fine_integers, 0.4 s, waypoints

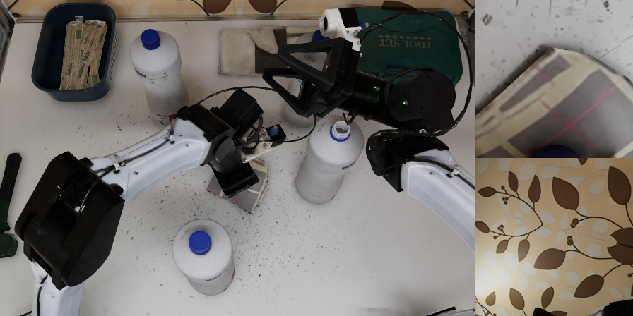R 348 -54 365, 22 95 24, 22 19 -96, 76. L 330 7 33, 10 -20 -97, -90 -43 0, 68. Camera -1 -2 854, 40 1 -92, 0 -100 -1
34761,-5422,36456,-13375,437,-3392,7554,32968,703,3341,25414,-16052,2926,6767

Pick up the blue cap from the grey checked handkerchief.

34776,-5426,36468,-13375,439,-3392,7605,32449,1569,6665,25430,-16058,2832,6826
